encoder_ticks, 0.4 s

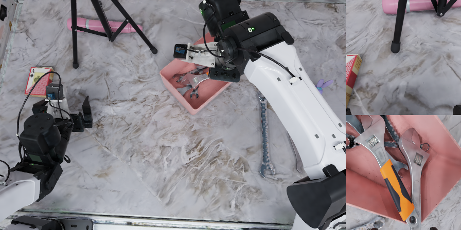R joints 28 121 117 -69 11 -58, 435 -113 163, 35 -4 -94, 93 -9 35, 43. L joints -8 82 16 38 -12 2, 350 292 69, 88 9 -46, 4 -99 -13, 93. Camera 138 -12 732, 26 2 -96, 5 -100 -1
2364,3427,3384,1260,2178,1383,43,1955,2981,2228,2478,1916,2068,93

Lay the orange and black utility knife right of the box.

2378,3682,3716,1029,2202,1203,42,1955,2981,2228,2478,1916,2068,93
